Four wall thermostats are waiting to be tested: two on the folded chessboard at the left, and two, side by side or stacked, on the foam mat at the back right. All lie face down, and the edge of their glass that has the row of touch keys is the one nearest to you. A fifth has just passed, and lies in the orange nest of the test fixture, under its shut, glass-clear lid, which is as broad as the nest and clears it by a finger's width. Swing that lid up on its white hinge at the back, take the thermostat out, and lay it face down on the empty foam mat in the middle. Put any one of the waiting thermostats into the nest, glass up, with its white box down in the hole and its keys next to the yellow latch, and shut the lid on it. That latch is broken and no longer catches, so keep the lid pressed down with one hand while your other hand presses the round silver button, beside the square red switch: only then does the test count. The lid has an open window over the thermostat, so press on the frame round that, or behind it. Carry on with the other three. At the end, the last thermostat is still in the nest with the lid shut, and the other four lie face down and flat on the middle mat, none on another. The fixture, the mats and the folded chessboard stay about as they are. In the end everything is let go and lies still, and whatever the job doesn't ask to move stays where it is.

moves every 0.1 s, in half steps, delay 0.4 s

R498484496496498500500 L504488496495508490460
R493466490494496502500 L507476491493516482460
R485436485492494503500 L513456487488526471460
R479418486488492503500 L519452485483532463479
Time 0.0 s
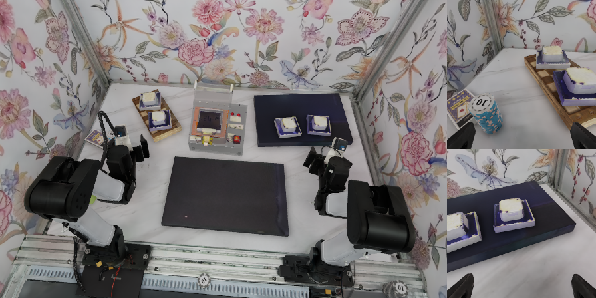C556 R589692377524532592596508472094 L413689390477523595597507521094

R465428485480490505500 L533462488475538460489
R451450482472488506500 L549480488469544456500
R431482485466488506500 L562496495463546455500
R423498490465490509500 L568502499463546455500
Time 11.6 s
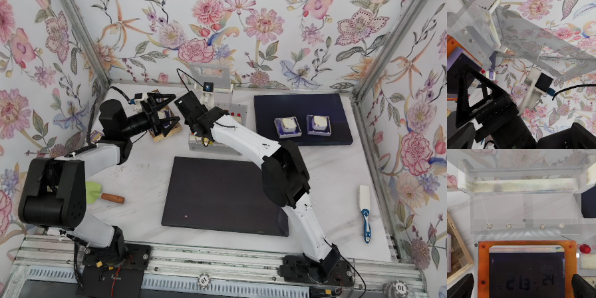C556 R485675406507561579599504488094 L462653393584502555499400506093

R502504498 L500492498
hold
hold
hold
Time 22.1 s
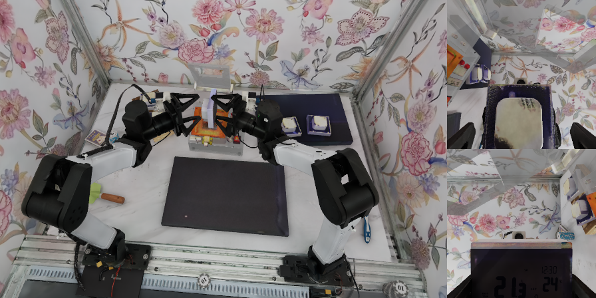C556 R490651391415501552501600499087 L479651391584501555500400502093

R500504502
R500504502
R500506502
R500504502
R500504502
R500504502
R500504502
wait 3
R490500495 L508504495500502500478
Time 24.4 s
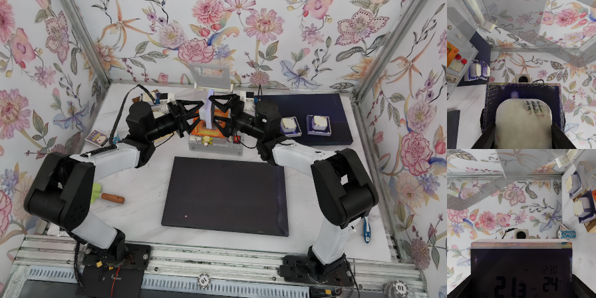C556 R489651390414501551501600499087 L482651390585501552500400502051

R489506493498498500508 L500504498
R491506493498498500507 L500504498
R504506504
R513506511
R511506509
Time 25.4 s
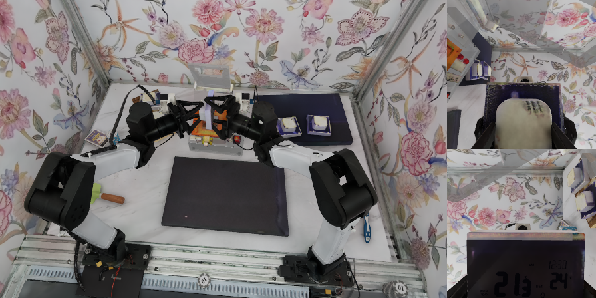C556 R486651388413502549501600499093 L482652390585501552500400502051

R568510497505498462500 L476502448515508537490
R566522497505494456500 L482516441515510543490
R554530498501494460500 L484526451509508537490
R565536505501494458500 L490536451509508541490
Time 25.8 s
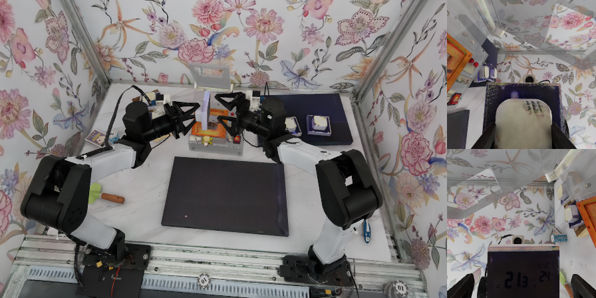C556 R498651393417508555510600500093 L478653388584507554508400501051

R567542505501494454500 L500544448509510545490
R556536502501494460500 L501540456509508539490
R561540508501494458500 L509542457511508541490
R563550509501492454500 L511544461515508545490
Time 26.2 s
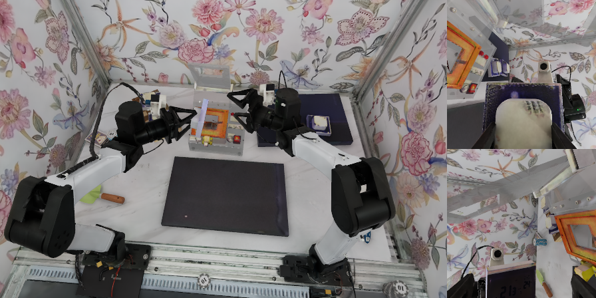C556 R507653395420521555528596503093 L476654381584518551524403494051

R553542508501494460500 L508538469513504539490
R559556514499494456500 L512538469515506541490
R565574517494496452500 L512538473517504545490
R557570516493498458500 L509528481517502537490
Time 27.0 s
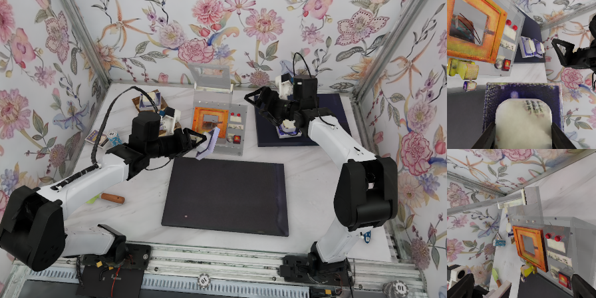C556 R526659402432546557562578511093 L483668369577546544558420482051

R574568519494500452500 L516528493519504543490
R563558517495500458500 L512518497517502537490
R570560519495500456500 L514524493517504541490
R574564519496498452500 L514528495519504543490
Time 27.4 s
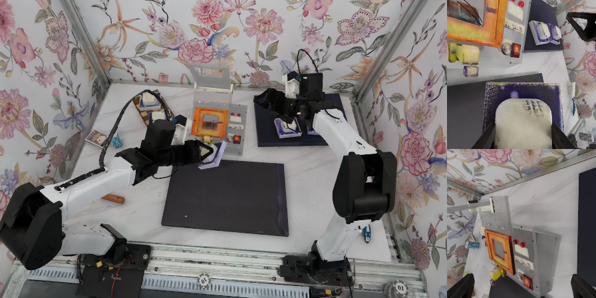C556 R534664405442557558575565513093 L486675364571556543569433474051

R563558515495498460500 L508520501519502537490
R569564517495500456500 L508528497517502541490
R571566517497500454500 L506530500519502543490
R561560516497500460500 L506522504519500537490
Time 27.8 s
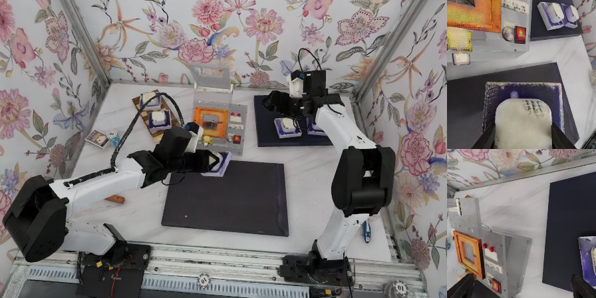C556 R543669409454566560587548514093 L490681361561566544579449467051

R557562514495500462500 L502522504517502535490
R549560512497500464500 L497518508514500533490
R543558513498500468500 L495514512514500531490
R539552511498502472500 L495512510514500527490
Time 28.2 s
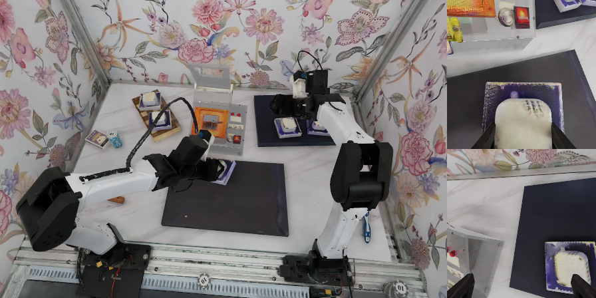C556 R552676413468572561594530515093 L494689357551574545585466460051

R535550507496502476500 L495508508512500525490
R528554502494502478500 L493504511512500523490
R522556496495502480500 L491500513512500521490
R518558495493502482500 L491500513511500519490
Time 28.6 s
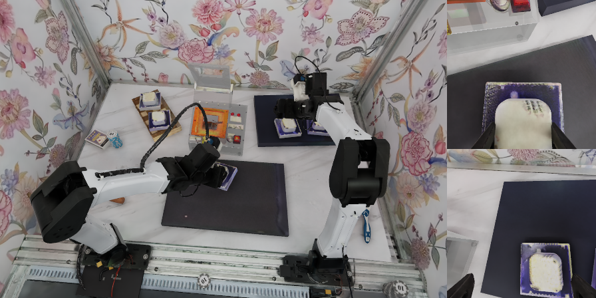C556 R557680415478575562598515516093 L495694356542577547588478457051

R514556495493500482500 L491502511509500519490
R512554497495500482500 L491502511510500521490
R510550495495500484500 L491498511509500519490
R505546492493500488500 L491494511509498515490
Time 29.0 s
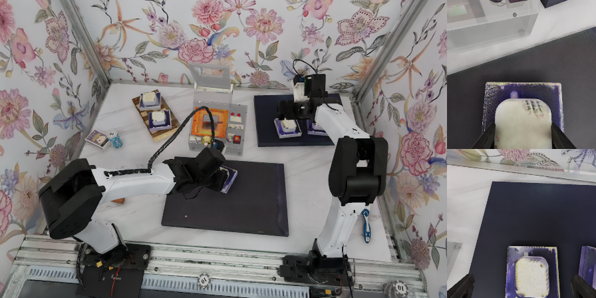C556 R560683416485576564599507515093 L495696356537579549588486455051

R499540492491500493500 L489490511507498512490
R497536492492500497500 L489488511507498510490
R497536492492500497500 L491488511505498510490
R497536492490500497500 L491488509505498510490
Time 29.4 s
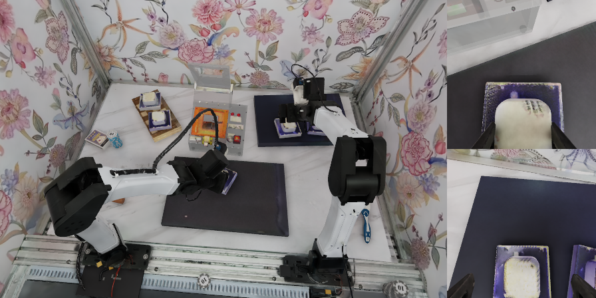C556 R563685416490576565599500515093 L495698356534580550588492454051

R497534492492500499500 L493490509505498508490
R497524492494500498500 L492496505502498506490
R499512492 L492502501
L496502500
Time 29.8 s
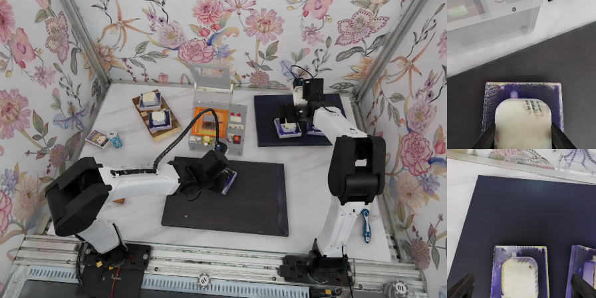C556 R563687416491576564599499514093 L495697357532580551588494454051

hold
hold
hold
hold
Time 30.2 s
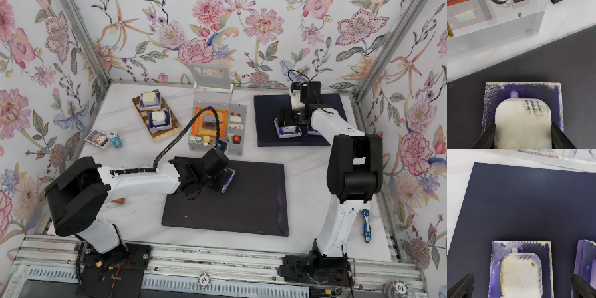C556 R562690415492578562599499514093 L494697357529580552589497454051

hold
R498514500496500500500 L500508496498498500490
R498526502 L497512492496498502490
R498536502492500501500 L495516492496496502490
R500540502492502501483 L495518492496498502490
R500534500492502501483 L494516494496496502490
R500524502494502500490 L494518496496496502490
R500520502 L494518496496496502490
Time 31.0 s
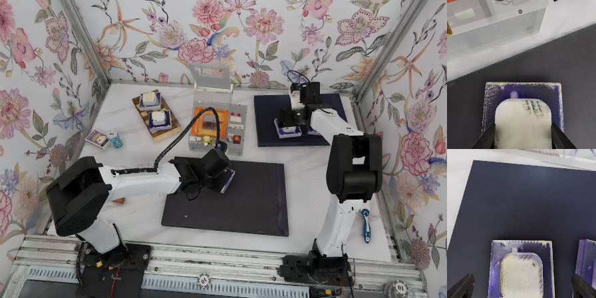C556 R562692415492579561599499514093 L494698357529581552589498454051

R500516502 L494516496496496502490
R500516504496500502500 L496512496
R500520504 L496512496496496502490
R500520502 L496510496
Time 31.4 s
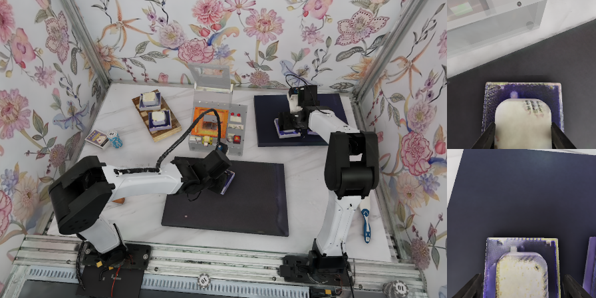C556 R562697415492581558599499514077 L494700357527582551589499454051

R500512504 L496508496
R500504504 L496506496
R500504504 L496506496
R500504502 L496508496
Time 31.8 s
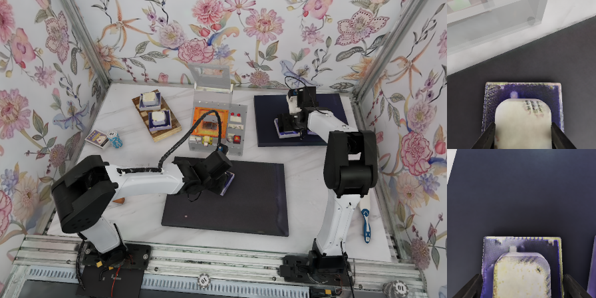C556 R562700415492582556599499514077 L494701357526582550589500454051

R500504502 L496506496
R502504502 L496506496
R502504502 L496506496
L496506496
L496506496
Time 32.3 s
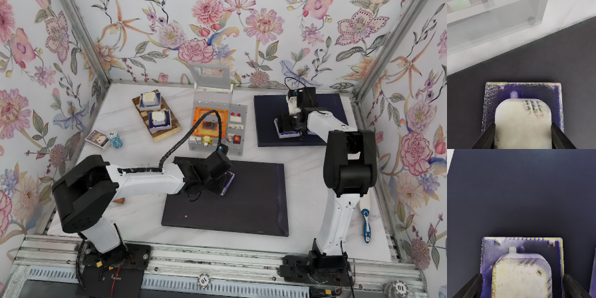C556 R562700415492582557599499514077 L494701357526582550589499455051

R500496502 L496506496
R498496502 L496506496
R498496502 L494506496
R498496502 L496506496
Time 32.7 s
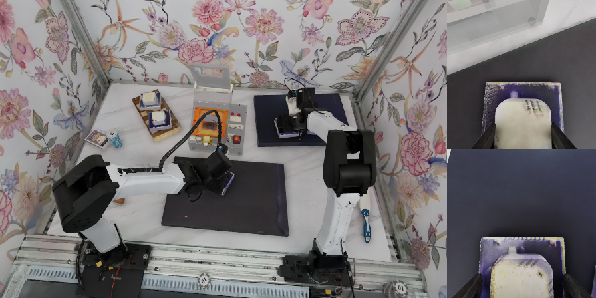C556 R562701415492582556599499514077 L494701357526582551590499456051

R500496502 L496506496
R498496502 L496506496
R500496502 L496506496
R500496502 L496506496
R500496502 L496506496
R500496502 L496506496
L496506498
L498504498
L498504498
L498504498
L498504498
L498504498
R500500500498500498460 L498504498498502500540
R500500500498502498460 L498504498498502500540
R500502498498502498477 L500502498500502500531
R502504496498502500486 L506494502502500496505
R502502498498502500486 L508490503
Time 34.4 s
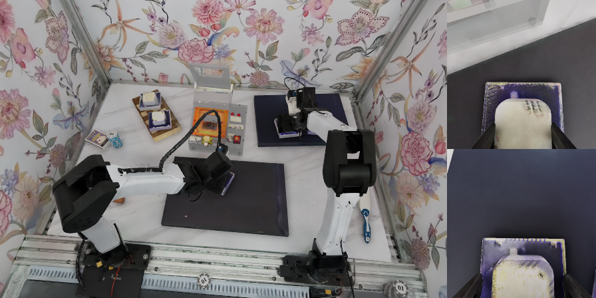C556 R562700415492582557599500515058 L493701357525583550590499456062

R502502498498502500486 L506490504
L506490504
R502502498 L506492504
R502480498504500500490 L506470504507500491500
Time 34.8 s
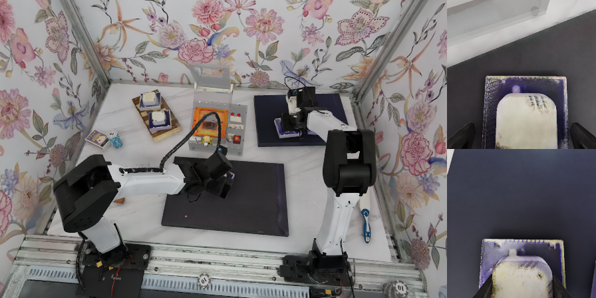C556 R562700416492582556599500514050 L493703356524584549590500456093

R502458498508500499490 L506448504511500485500
R494424494507502516490 L502424506504498472500
R485392491506504534490 L501408510495496458500
R461368485507504548490 L493408517486494451500
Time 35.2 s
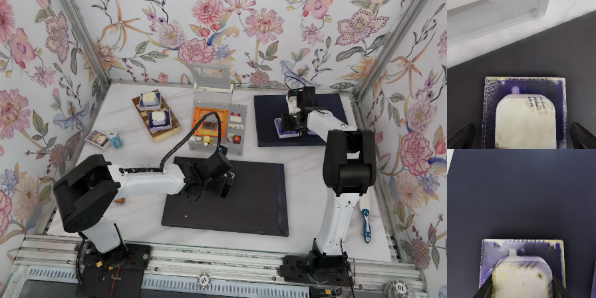C556 R562700416492582556599500514050 L493702356525584549590499455093

R443352484512504557490 L484416521482494447500
R424360475513504561490 L480428524478496447500
R409376467511504563490 L480434524478500447500
R403396463509502562490 L480440528480502447500
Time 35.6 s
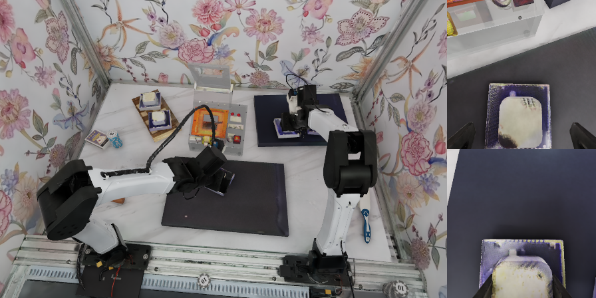C556 R560695414485583554599510511050 L493690358538578550589484457093

R399412457506502560490 L482442527482502447500
R411428468508498550490 L491452519487506457500
R416424474510500549490 L493450519487506457500
R418416476514500551490 L490446523489506453500
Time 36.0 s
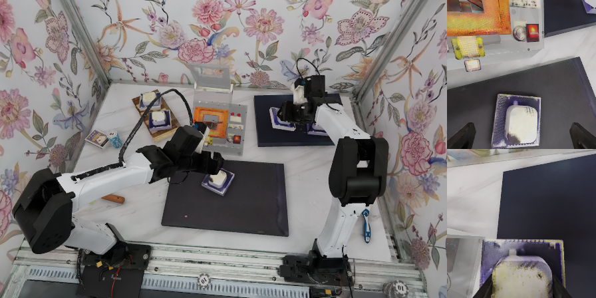C556 R552680410468576557593536505050 L487680364553571546585458466093

R426416479515500545490 L490448523491504459500
R418408478517500547490 L486446527491504457500
R414402478520500551490 L488444527491504455500
R426412479519500545490 L488448525493504458500
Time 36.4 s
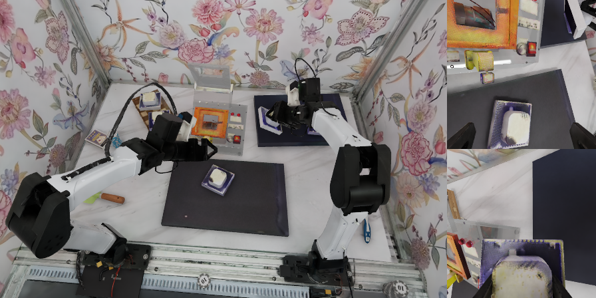C556 R541677404454570555584555500050 L483676369566563541575440473093

R424408475519500547490 L486450531491504459500
R420402478520500551490 L486450531489506457500
R430406479519500545490 L486456529491504461500
R422400478522500549490 L484446533493504458500
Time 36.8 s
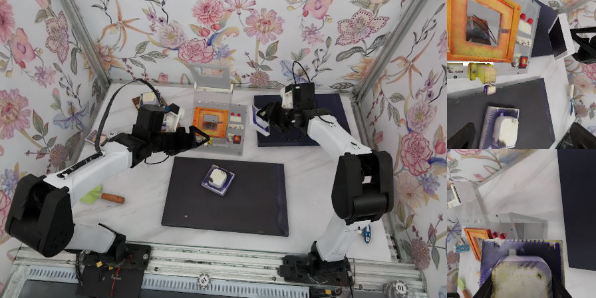C556 R530672399444561556571570496050 L478670375575552540562424480093

R420398476522502551490 L487436535495504454500
R430404479521500547490 L486442533495504460500
R426402481522502549490 L491438539495504458500
R427400487524504550490 L497432538495504456500
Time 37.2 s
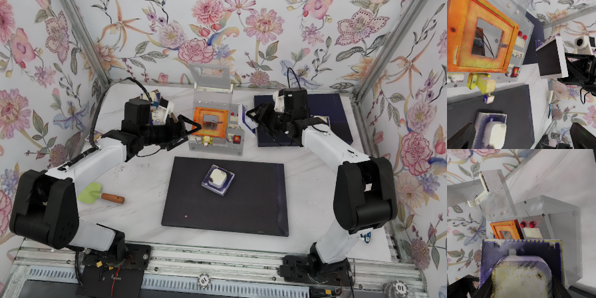C556 R520668396436550558557582493050 L474666380583541539548413487093

R433404487523504546490 L499432538497504460500
R437408489523504544490 L512436531499502462500
R448412498525506542490 L524440522502502466500
R456424501523508538490 L529446518502502470500
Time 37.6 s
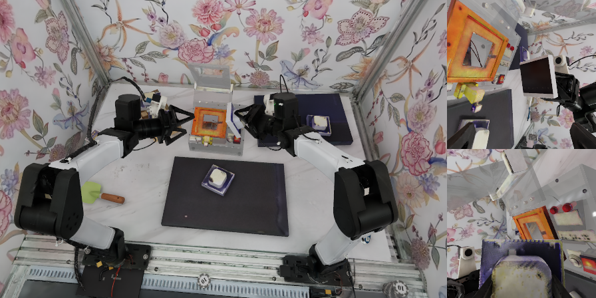C556 R509664392429538559541591490050 L471662385588527538531405496093

R462436503520506533490 L529460510500502474500
R468446502518506527490 L525470506501502480500
R478452502518506523490 L517478507501500484500
R482454501518506523490 L515484507501498488500
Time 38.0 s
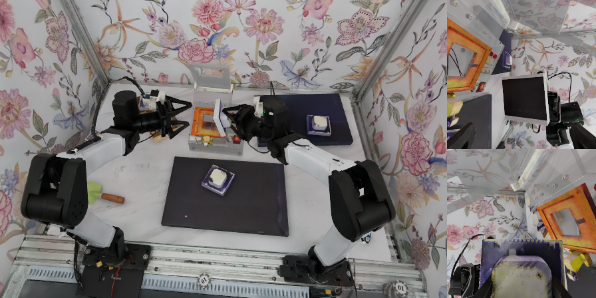C556 R499658390424525560524597492050 L473656390591514539515401500093

R484456501518504523490 L514488505501498488500
R482458501518504525490 L514492505501498490500
R482458499518504525490 L514494505501498490500
R482458497520504525490 L512494505501498490500
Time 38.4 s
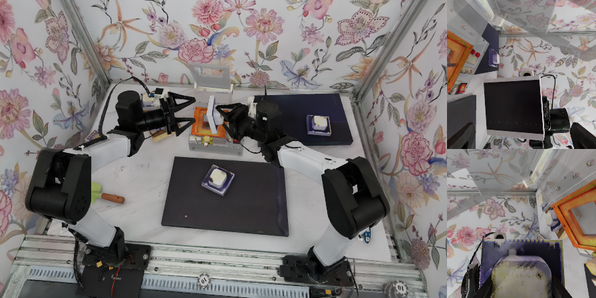C556 R494657391424518562516598491050 L476653391592506538506400502093

R490454495520502521490 L508494503501498492500
R496452496519502515490 L502494504504498496500
R500452496519502513490 L500494504
R500454496521502511490 L500496504
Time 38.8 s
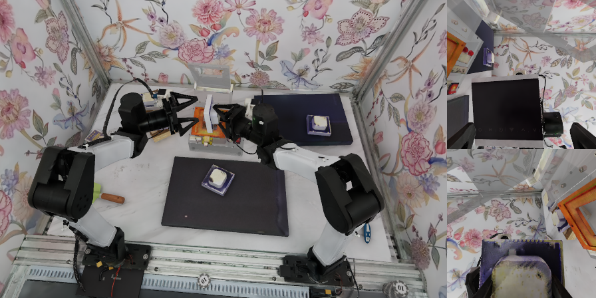C556 R491658391423513563509599490050 L478653390593503538502400503093

R500454496521502509490 L500496504
R500456494521502509490 L500498504
R500462494517500507490
R500466494515500507490
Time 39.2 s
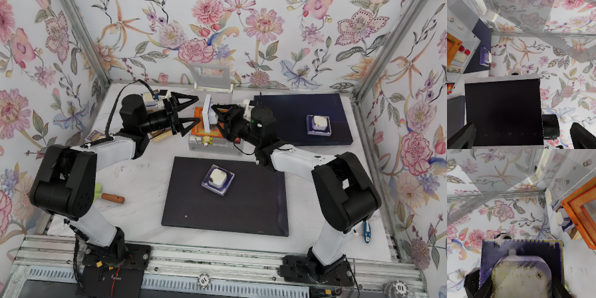C556 R491657391423511563506599490050 L479652391592501538500400503093

R502468496512500505490
R502474496510500503490
R502480498508500501490
R502486498
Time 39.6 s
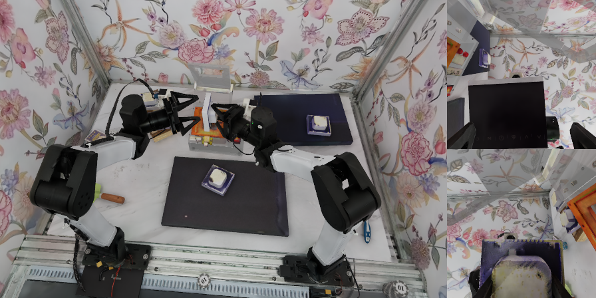C556 R490655391424507564503600494050 L479652391592501539500400502093

R502490498
R502494498
R502496498
hold
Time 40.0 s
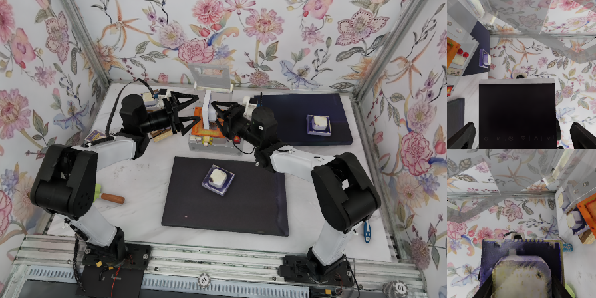C556 R490653391424503564502600498050 L479652391592501539500400502093

hold
hold
hold
hold
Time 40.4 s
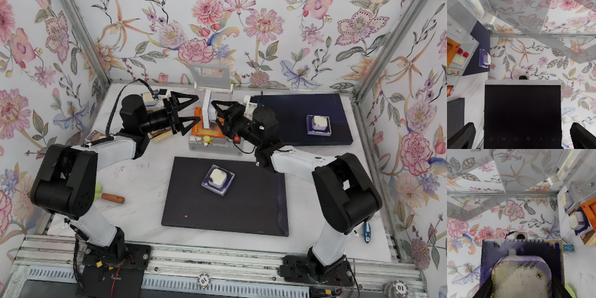C556 R491651391424502564502600499050 L479652391592501539500400502093

hold
R494502496 L506502498
R489504493498498500490 L510502493500502500500
R487502491 L512502493
R487502491498496500490 L508502493500502500500
R491502493 L506502496
R494502494 L504502496
R494502494 L504502498500502500500
R494502496
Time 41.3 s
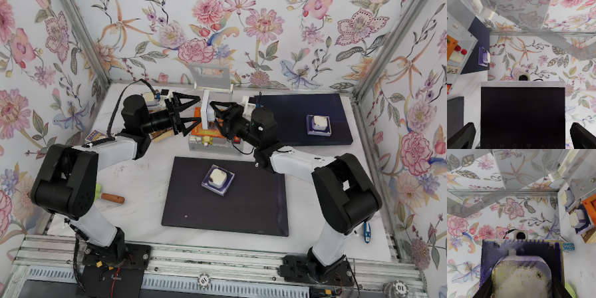C556 R489652390423502563502600499050 L481652390593501537500400502093

hold
hold
hold
hold
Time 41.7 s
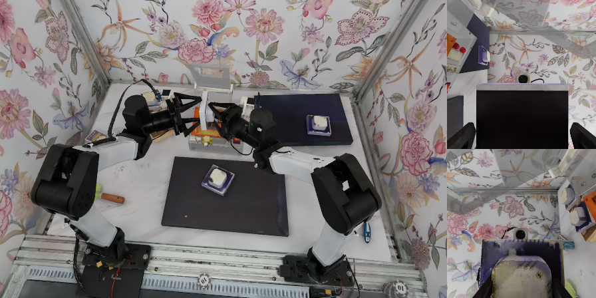C556 R488652389422502563502600499050 L481652390593501537500400502093

hold
R498500498 L502500498
R496500498498498500490 L504500496
R496500496 L504500496
R496500498 L504500496
R498500498
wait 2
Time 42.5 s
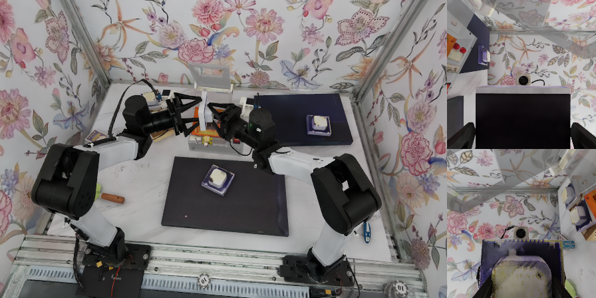C556 R488652389422502563502600499050 L482652390593501537500400502093

hold
L500502498498500500477
L500502498498502500477
L500500498500500500484
L500500498500500500484
L500500498500500500484
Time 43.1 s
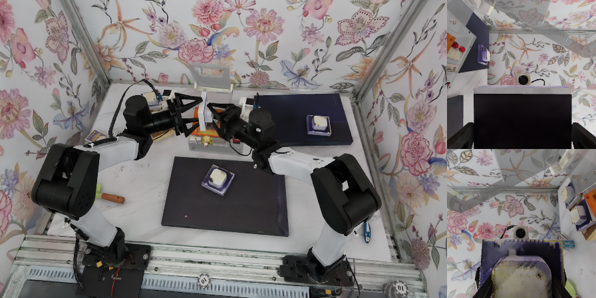C556 R487652388422502563502600499050 L482652389593501536500400502087

R500500500500500500525
R498500500500500500525
R500500500500500500518
R498508502 L500490502
R498510502 L500488502
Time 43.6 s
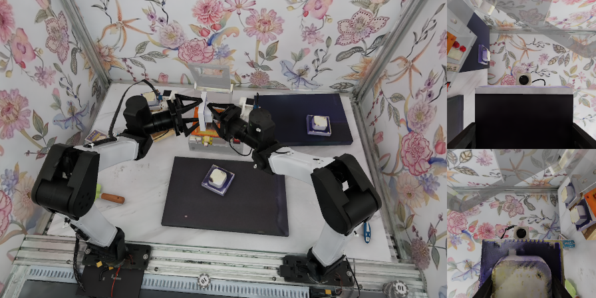C556 R487652388422502563502600499056 L482653389593501536500400503087

R498510502 L500490502
R515510515498504498500 L491490509504498500490
R532510530498508498500 L481490513504494500490
R560510526498508498500 L485494515507494510490
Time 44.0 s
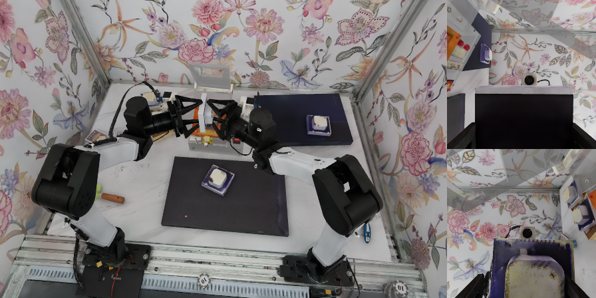C556 R488650388422501563501600499073 L482654389593502536500400504087

R582510518498506498500 L489498515509492519490
R587510506 L495500512512492525490
R580508492499502482500 L499504512515490535490
R563510485500498466500 L505504514521488543490
R557524484498498450500 L507508514524488550490
R559540488496500440500 L509516513524488552490
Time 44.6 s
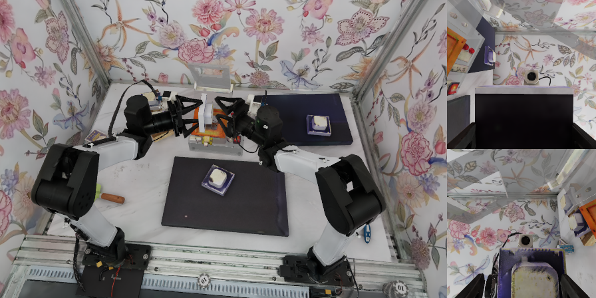C556 R498651392425502566501600498073 L481656390592508538507400502087

R560556492491502434500 L503522514522486555490
R560568492491502432500 L499522516522486557490
R559578490489502433500 L497520518522486557490
R561582487489504433500 L497514520524486556490
